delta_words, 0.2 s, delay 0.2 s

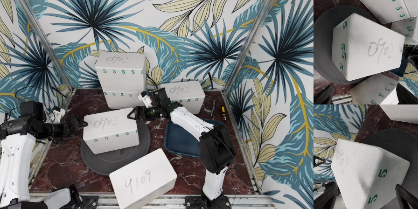R -98 677 469, -84 53 11, 51 73 46, 94. L -332 621 355, 46 76 46, 73 -62 29, 93. Camera 877, 1 78 63, 100 -2 0

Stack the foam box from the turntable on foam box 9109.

R left 7 down 8 tipnear 4 ccw 1 L left 7 down 30 away 41 tipnear 7 ccw 11 tipright 10 open 1
